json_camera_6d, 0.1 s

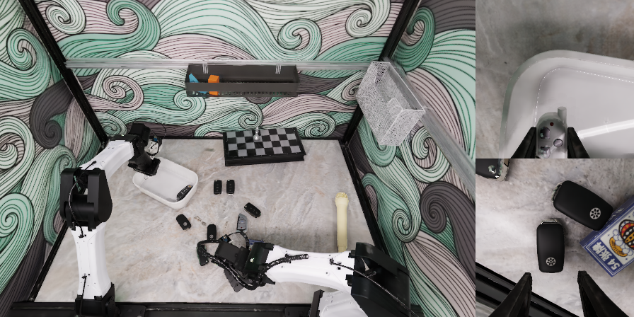R 4 348 791, -17 43 88, 81 -45 38, 44. L -346 51 1030, -2 40 92, 94 32 -11, 29. Camera 887, 0 -65 -76
{"right": {"position": [0.004, 0.348, 0.791], "rotation": [-0.557, -0.783, 0.278, 0.813, -0.445, 0.376], "gripper": 0.044}, "left": {"position": [-0.346, 0.051, 1.030], "rotation": [0.335, -0.861, 0.384, 0.942, 0.316, -0.114], "gripper": 0.029}}

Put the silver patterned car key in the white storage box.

{"right": {"position": [0.004, 0.348, 0.791], "rotation": [-0.557, -0.782, 0.279, 0.813, -0.444, 0.377], "gripper": 0.046}, "left": {"position": [-0.342, 0.068, 1.061], "rotation": [0.343, -0.871, 0.351, 0.939, 0.315, -0.136], "gripper": 0.000}}
